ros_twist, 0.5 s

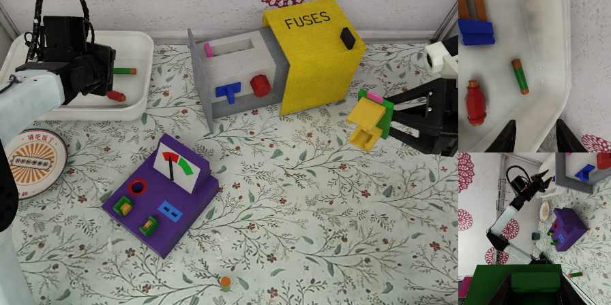R 284 -205 323, 29 91 -28, 13 -33 -94, 40. L 582 272 104, 75 -8 -66, 63 -20 75, 40. Camera 15 5 708, 49 -1 -87, -1 -100 0

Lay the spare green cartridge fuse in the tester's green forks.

right_twist: {linear: {x: 0.000, y: 0.000, z: 0.000}, angular: {x: 0.00, y: 0.00, z: 0.00}}
right_gripper: {position: 0.000}
left_twist: {linear: {x: -0.122, y: -0.057, z: 0.077}, angular: {x: 0.17, y: -0.10, z: -0.49}}
left_gripper: {position: 0.040}
